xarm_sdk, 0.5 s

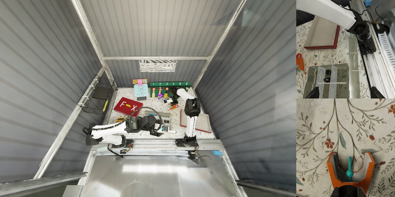R 395 -223 69, -6 10 -99, 99 16 -4, 20. L 51 -50 271, 7 -81 -58, -94 15 -32, 62. Camera -147 49 897, 61 1 -79, -1 -100 -2
right.set_servo_cartesian([395.1, -223.2, 68.9, -177.5, -6.3, 99.2])
right.set_gripper_position(181)
left.set_servo_cartesian([51.3, -50.1, 271.4, -151.4, -48.7, -121.3])
left.set_gripper_position(559)

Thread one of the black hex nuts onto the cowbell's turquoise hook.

right.set_servo_cartesian([399.9, -224.3, 74.6, -179.4, -6.1, 99.4])
right.set_gripper_position(0)
left.set_servo_cartesian([51.4, -50.2, 271.4, -151.4, -48.7, -121.2])
left.set_gripper_position(561)
